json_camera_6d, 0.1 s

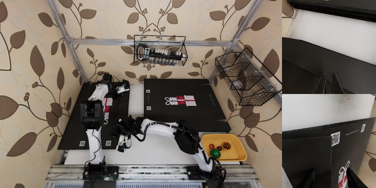R -157 270 828, -63 49 60, -78 -41 -48, 52. L -150 11 1004, 47 26 84, 30 85 -43, 9. Camera 885, 1 -64 -77
{"right": {"position": [-0.157, 0.270, 0.828], "rotation": [-0.010, 0.767, -0.642, -0.778, -0.409, -0.477], "gripper": 0.052}, "left": {"position": [-0.150, 0.011, 1.004], "rotation": [0.828, -0.459, -0.323, 0.305, 0.851, -0.427], "gripper": 0.009}}

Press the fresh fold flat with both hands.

{"right": {"position": [-0.155, 0.279, 0.842], "rotation": [-0.043, 0.766, -0.642, -0.799, -0.412, -0.437], "gripper": 0.052}, "left": {"position": [-0.151, 0.044, 1.041], "rotation": [0.828, -0.464, -0.313, 0.306, 0.844, -0.441], "gripper": 0.008}}
